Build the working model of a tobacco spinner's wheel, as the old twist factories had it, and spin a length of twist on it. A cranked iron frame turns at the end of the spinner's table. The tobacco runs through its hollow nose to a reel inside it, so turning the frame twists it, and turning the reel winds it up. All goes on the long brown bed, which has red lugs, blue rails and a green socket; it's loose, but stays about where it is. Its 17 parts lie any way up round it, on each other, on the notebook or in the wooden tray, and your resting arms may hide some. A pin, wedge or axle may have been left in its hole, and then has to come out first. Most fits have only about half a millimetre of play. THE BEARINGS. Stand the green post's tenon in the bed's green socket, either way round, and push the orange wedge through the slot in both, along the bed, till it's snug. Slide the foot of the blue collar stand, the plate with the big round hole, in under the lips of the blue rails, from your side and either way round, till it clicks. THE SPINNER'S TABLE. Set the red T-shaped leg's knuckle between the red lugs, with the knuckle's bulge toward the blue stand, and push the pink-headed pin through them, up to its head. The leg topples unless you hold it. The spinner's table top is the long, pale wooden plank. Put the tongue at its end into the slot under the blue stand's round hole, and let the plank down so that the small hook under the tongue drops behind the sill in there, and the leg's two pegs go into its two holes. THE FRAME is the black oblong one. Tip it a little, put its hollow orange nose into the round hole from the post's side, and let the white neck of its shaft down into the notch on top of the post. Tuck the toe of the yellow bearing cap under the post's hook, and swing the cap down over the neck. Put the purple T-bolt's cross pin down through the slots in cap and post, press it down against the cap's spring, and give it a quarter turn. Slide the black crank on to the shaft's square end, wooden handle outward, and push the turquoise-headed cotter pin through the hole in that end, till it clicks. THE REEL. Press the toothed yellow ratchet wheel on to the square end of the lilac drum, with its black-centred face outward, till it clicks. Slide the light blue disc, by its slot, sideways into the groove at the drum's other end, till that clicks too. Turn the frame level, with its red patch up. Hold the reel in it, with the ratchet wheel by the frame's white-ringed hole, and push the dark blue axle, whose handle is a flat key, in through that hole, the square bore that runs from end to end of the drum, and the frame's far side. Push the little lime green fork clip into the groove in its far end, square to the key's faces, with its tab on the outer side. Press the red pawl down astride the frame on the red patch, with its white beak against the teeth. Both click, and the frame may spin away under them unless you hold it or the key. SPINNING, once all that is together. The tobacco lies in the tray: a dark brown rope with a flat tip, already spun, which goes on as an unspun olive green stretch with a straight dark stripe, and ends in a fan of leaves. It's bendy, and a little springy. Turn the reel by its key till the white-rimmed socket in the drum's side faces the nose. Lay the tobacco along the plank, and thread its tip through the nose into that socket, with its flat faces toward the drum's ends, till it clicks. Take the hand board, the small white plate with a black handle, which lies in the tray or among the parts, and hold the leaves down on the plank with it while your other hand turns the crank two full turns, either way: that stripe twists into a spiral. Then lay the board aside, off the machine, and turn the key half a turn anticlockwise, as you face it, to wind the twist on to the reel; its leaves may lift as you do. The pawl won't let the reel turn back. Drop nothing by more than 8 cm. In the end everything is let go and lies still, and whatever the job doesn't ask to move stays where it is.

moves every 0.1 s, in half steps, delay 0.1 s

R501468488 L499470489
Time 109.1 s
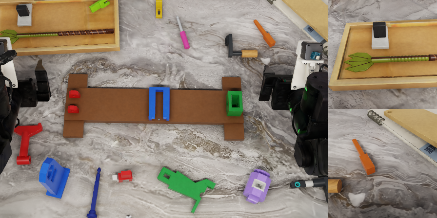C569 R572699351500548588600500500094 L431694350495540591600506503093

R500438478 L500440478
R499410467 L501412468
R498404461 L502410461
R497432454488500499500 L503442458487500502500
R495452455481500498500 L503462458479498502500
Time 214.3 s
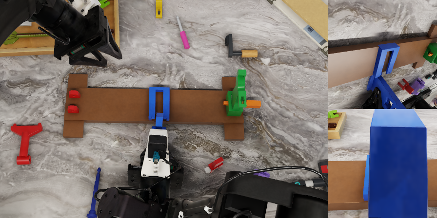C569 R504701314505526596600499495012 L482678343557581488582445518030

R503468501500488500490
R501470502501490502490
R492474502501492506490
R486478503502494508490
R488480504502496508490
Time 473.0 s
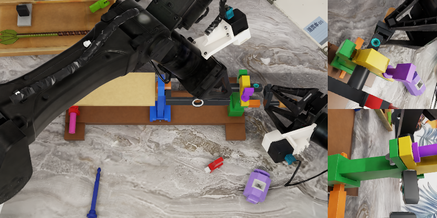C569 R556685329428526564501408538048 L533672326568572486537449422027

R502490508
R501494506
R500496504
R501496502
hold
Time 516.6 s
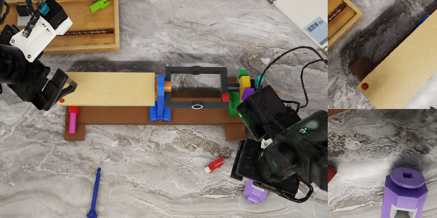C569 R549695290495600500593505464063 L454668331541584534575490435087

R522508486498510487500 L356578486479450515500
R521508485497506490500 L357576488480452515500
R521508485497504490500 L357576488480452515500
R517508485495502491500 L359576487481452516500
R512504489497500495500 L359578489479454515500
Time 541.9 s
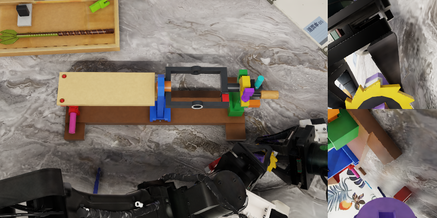C569 R551695305419552528524573436040 L551690298573542554478589461062

R494498492 L505504506
R494498492496498505490 L505504506
R493498490496498505490 L500500500
R493498490496498506490
R493498490496498506490 L497500499
R493498490496498505490
R493498490496498505490 L495498498
R493498490496498506490 L494498496
R493498490496498506490 L493498495
R493498490496498506490 L490498494
R493498490496498505490 L490496494
R493498490496498505490 L490498494
R493498490496498506490 L490498494
R493498490496498506490 L490498494
R493498490496498505490 L490498494
R493498490496498505490 L490498494
R493498490496498506490 L490498494
R493498490496498506490 L490498494
R493498490496498506490 L490498494
R493498490496498506490 L488494490
R493498490496498506490 L484492486498498505490
R493498490496498506490 L484492486
R493498490496498506490 L480490483496498506490
R494500492 L478488480497498508490
R495500496 L481488481496498506490
L483490484498498505490
L485492488
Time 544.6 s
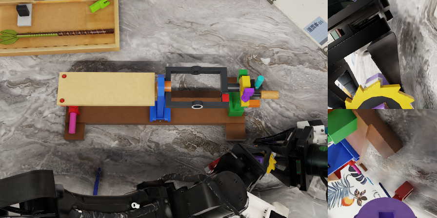C569 R549694303417549526523573435040 L550689297572545553475588460062

R503504501 L486494489
R503502501 L486492489
R503502501 L486492491
R504502503 L487492493
R505504506504502494490 L489496497
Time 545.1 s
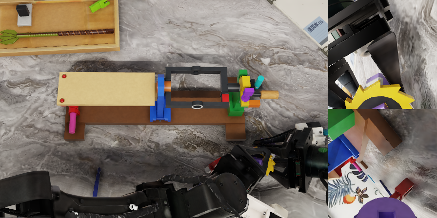C569 R549694303416548525521572434040 L549689296572546553474588459062

R509506509504502491490 L493496499
R510506511504502491490 L494498501
R511506512506502490490 L495498503
R511506512504502491490 L495498503
R511506512504502491490 L497498504
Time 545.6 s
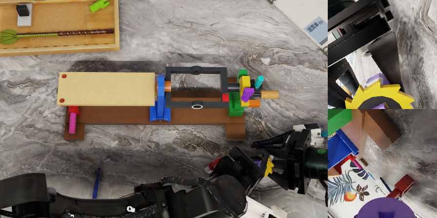C569 R548694302415547524521572434040 L549688295572546553474587459062

R510506511504502491490 L497498504
R509506509504502491490 L497498504
R509504509504502491490
R509504509504502494490
R508506507504502494490
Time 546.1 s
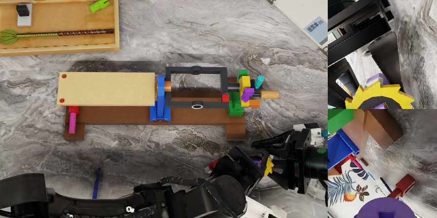C569 R548693302415547525521572434040 L549688295572546553475588459062

R508506507504502494490
R508506507504502494490
R506504504501500497490 L498504505
R503504501499500498490 L496506509
R500502496496500502490 L497510511500500500490
R498500492495500503490 L496512513
R495498489494500505490 L495514516
R494498488492500506490 L495518521498500501490
R493496486490498507490 L494520523
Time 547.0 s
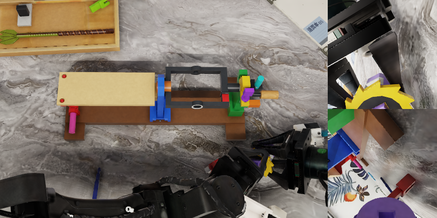C569 R548693302415547525521572434040 L549688295572545553476588459062

R488494481489498510490 L493522526498500501490
R486492478489498513490 L491524531
R483490475486498516490 L491526534500498500490
R483490475486498516490 L491526534
R483490475486498516490 L491526534
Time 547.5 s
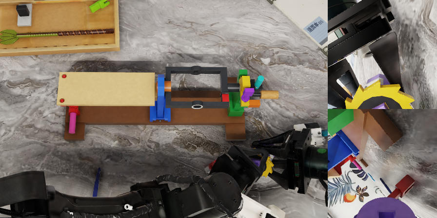C569 R548693302416548525521572434040 L549688295574544551476588458062

R485490474486498516490 L491526534499494503490
R485490474486498516490 L491526534499494503490
R484490472486498516490 L491526531500492504490
R482490473484498517490 L490526530502492504490
R482490473483498515490 L489526531502492504490
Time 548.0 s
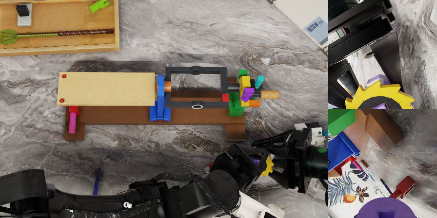C569 R548693302416548525521573435040 L549688295575544549477588458062

R484490472483498515490 L489524531502492504490
R483490471483498515490 L490524528501492506490
R483488471484496517490 L487524527501492506490
R483488471484496517490 L487524527501492506490
R481488472484496517490 L487524527501492506490
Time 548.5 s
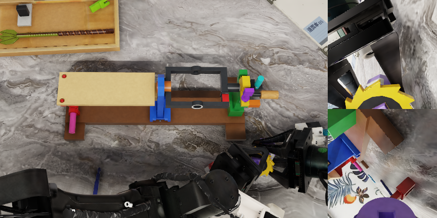C569 R549694303416548526521573435040 L549688296576543549477588459062

R481488472484498517490 L487524527501492506490
R481488472484498517490 L487524527501492506490
R485492476487498514490 L489518522500494504490
R488494481489498510490 L488514515500494504490
R490494485491498509490 L488512511
R493496490494500505490 L488508508499496503490
R496498493496500505490 L490504503
R498500496498500501490 L490500498501498502490
R499500498 L489498497
L489498497
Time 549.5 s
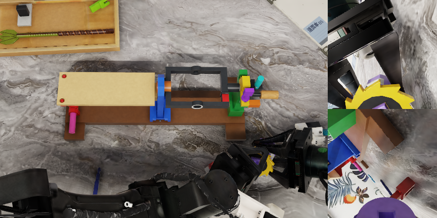C569 R548694303416548526522573435040 L549688296576542549478588459062

L492498497
L492498497
L492498497
L492498497
L492498497
L492498497
L492498497
L491498496501500502518
L491498496500500500518
L491498496500500500516
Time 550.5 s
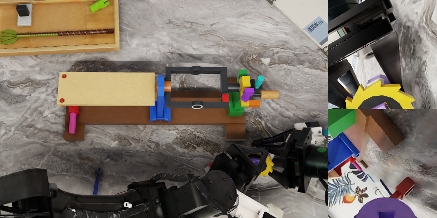C569 R548694303416548525522572435040 L547689297574543552478588459078

L506488486498506496500
L515480477499510494500
L516484478497510495500
L513492482498508496500
L511498483497508499500
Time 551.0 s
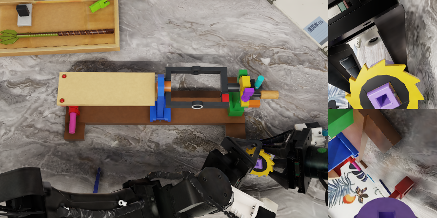C569 R548694302416548525522572434040 L546688298573542553479589459079

L511500486499506498500
L507498492
L505498497
L503498501
L504498503
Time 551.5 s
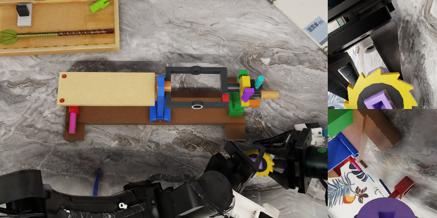C569 R548694302416548525522572434040 L547688296575543551478588459079

L504498503
L504498503
L504498503
L502498504
hold
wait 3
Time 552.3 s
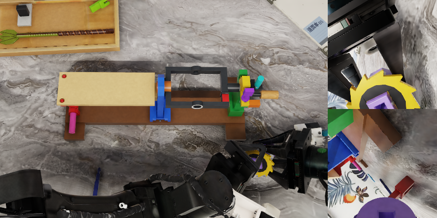C569 R548694302416548525521572434040 L547687296575542551478589459079

hold
L500504500
L500504500
L473492487498498501508
L447482471496498502508
L408484473483480506500
L384484481469462509500
L373496498458446510500
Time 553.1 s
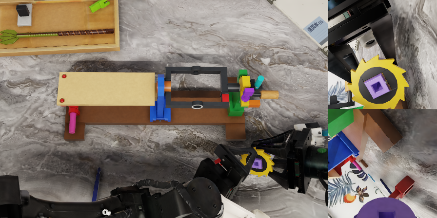C569 R548694302416548525521572434040 L539683292573544552481587454086

L361522506454438515500
L352548506449436519500
L347556504448434522500
L340552504447430518500
L337544503447426516500
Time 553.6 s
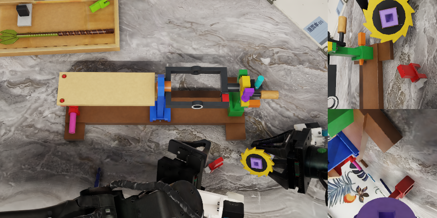C569 R548694302416548525521572434040 L522681293556559558497571430086

L330540506446420514500
L326538506446416512500
L326534502446414510500
L332528496445414506500
L339524488445414502500
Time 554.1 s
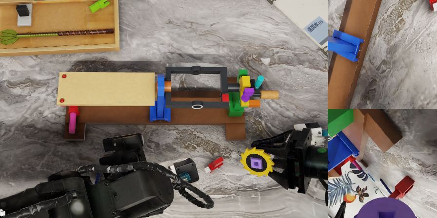C569 R548694302416548525521572434040 L496685296528578556533547418086

L343522484446416501500
L348520479447416498500
L350518476447416498500
L353520472448418495500
L357522468448420495500
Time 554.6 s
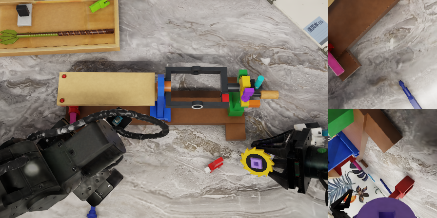C569 R548694302416548525521572434040 L471686300508591540576521438086

L362520463447420493500
L365524457447422493500
L372524453446424492500
L380520451447426489500
L387516450448426486500
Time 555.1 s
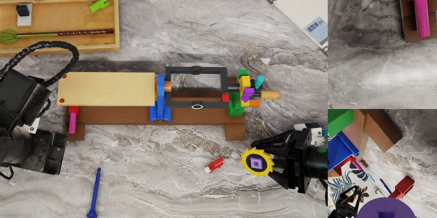C569 R548694302416548525521572434040 L445688303500598519599502486086

L393512454449426484500
L401508456450428481500
L407504460451430480500
L413504457452432477500
L417502457453432475500
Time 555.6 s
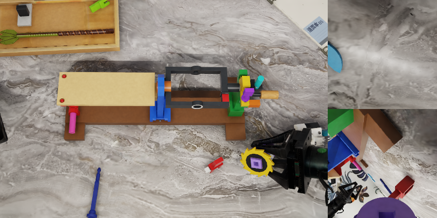C569 R548694302416548525521572434040 L419690303507600498591495542086

L422502457454430472500
L427500459454430472500
L456530458460446475500
L483560457466462477500
L512550458475480481500
